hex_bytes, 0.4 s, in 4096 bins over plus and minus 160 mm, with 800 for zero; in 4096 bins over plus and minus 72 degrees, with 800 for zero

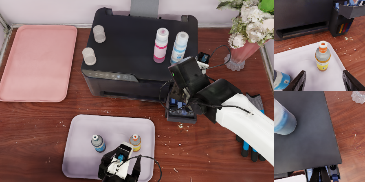R 157 662 351, 6 80 60, 94 16 -31, 0. L -26 717 154, 34 45 82, 92 2 -39, 63. Camera 830, 0 89 46, 100 0 0

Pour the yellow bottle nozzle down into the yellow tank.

82094F6C480B85373EFFF80580B7FF7FB7FE7FD56A
